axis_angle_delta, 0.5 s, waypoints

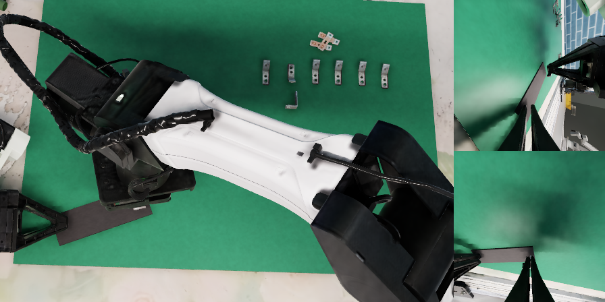R 230 29 30, -4 5 -100, 19 -98 -6, 1. L 198 133 19, 9 -85 -52, -18 -52 83, 6. Camera 1 -3 854, 32 -8 -94, -4 -100 7

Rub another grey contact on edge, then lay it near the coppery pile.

right position: 4.9 -8.7 3.8; rotation: -0.07 -0.13 -0.99 5.5; gripper: 0.0
left position: -0.5 0.1 -0.4; rotation: 0.59 0.80 0.06 1.8; gripper: 0.7
